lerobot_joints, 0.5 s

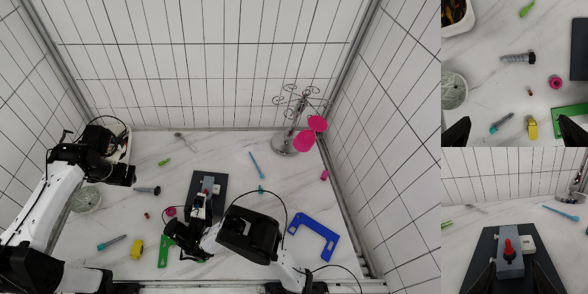R joints 67 123 56 25 78 44, 302 1 76, 97 -22 -13, -23 -97 -5, 40. L joints -6 81 84 -73 0 1, 304 274 231, 34 -4 -94, -13 -99 -1, 94. Camera -126 -65 893, 65 0 -76, 0 -100 -1
{"right_j1.pos": 67.3, "right_j2.pos": 123.1, "right_j3.pos": 55.7, "right_j4.pos": 25.3, "right_j5.pos": 78.2, "right_j6.pos": 43.5, "right_grip.pos": 43, "left_j1.pos": -5.9, "left_j2.pos": 81.2, "left_j3.pos": 83.5, "left_j4.pos": -72.6, "left_j5.pos": 0.3, "left_j6.pos": 1.1, "left_grip.pos": 100}

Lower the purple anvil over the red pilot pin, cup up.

{"right_j1.pos": 70.1, "right_j2.pos": 110.6, "right_j3.pos": 61.0, "right_j4.pos": -46.9, "right_j5.pos": 66.1, "right_j6.pos": 98.3, "right_grip.pos": 65, "left_j1.pos": -5.9, "left_j2.pos": 81.2, "left_j3.pos": 83.5, "left_j4.pos": -72.6, "left_j5.pos": 0.3, "left_j6.pos": 1.1, "left_grip.pos": 100}
